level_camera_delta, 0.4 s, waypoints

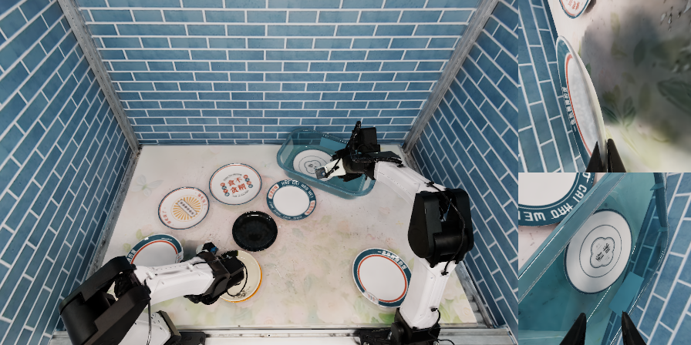R 265 741 655, -26 74 62, -30 -67 68, 31. L -240 809 297, -68 59 44, 52 81 -27, 5. Camera 878, 0 77 64, 100 0 0

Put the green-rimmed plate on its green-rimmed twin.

R478476396503485504501 L585452543499563493495
